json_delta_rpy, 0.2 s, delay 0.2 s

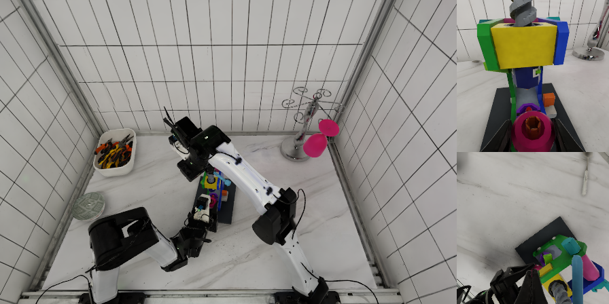R 353 60 235, 29 30 -91, 71 -70 0, 0. L 306 6 94, 95 -27 -16, -27 -96 0, 41. Camera -126 -65 893, 65 0 -76, 0 -100 -1

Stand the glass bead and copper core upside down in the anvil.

{"left": {"position": {"x": 12.8, "y": -0.6, "z": 2.1}, "rotation": {"roll": -0.8, "pitch": 0.2, "yaw": 0.2}, "grip": 0.00}}
